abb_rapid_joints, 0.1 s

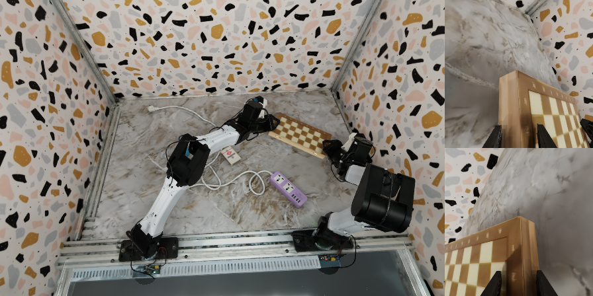R joints -27 83 26 21 -24 39, 349 -403 79, 85 3 -52, -41 -58 -70, 35. L joints -44 144 115 1 16 -44, 466 -200 100, 43 -79 -45, -37 -60 71, 34. Camera -155 40 879, 54 -1 -84, -5 -100 -2
T_ROB_R: MoveAbsJ [-27.4,82.8,26.0,21.4,-24.5,39.5], vmax, fine, tool0;
T_ROB_R: g_MoveTo 35.3;
T_ROB_L: MoveAbsJ [-43.5,143.8,114.7,1.3,16.3,-43.7], vmax, fine, tool0;
T_ROB_L: g_MoveTo 33.8;

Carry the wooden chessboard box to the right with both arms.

T_ROB_R: MoveAbsJ [-31.6,82.0,24.5,22.8,-32.2,36.0], vmax, fine, tool0;
T_ROB_R: g_MoveTo 33.2;
T_ROB_L: MoveAbsJ [-46.6,147.6,120.8,0.0,18.7,-43.7], vmax, fine, tool0;
T_ROB_L: g_MoveTo 32.1;
